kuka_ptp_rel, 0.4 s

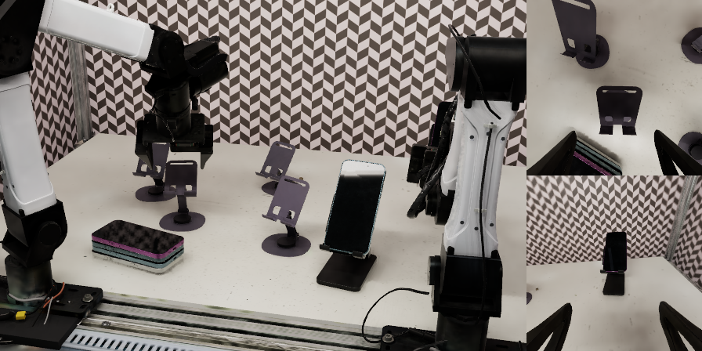R joints 3 91 14 73 4 4, 378 -294 137, 100 -1 -9, -2 -100 -7, 98. L joints -35 84 62 -51 -21 -47, 293 179 124, 42 14 -90, 28 -96 -1, 84. Camera -780 -223 562, 90 21 -38, 22 -97 0

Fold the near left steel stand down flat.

L: PTP_REL {A1 -0.06, A2 0.10, A3 -0.03, A4 0.19, A5 -0.16, A6 0.02}
L: GRIP(84.4)
